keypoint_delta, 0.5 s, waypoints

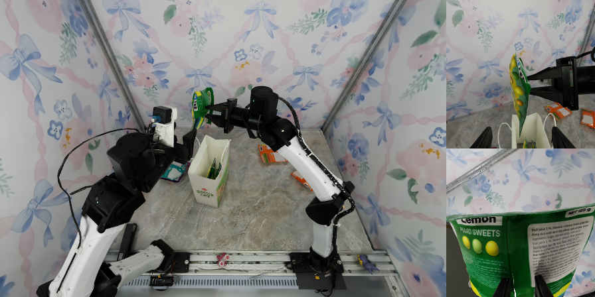R -49 404 476, -94 7 34, -10 89 -45, 24. L -106 377 366, 35 11 93, 94 0 -35, 62. Camera 887, 1 78 62, 100 -1 0

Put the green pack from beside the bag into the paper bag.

R501502499499505498500497502 L500500500504500498496500501
